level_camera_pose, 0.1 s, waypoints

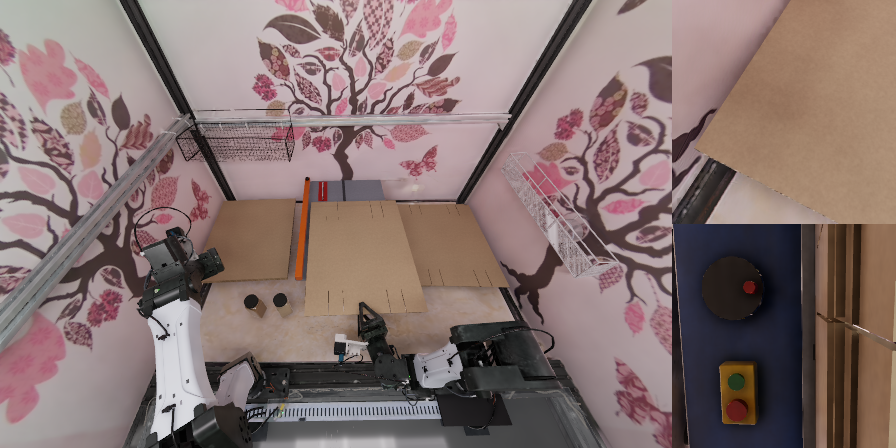R 72 673 220, -33 7 94, 1 -100 8, 60. L -397 553 320, -36 66 66, 88 0 48, 75. Camera 800, -1 77 64, 100 1 0
R518668305467507594501400508060 L401638330464566566588500548075

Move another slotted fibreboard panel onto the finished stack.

R519667303463512592490401509058 L401638330464565566588501548075
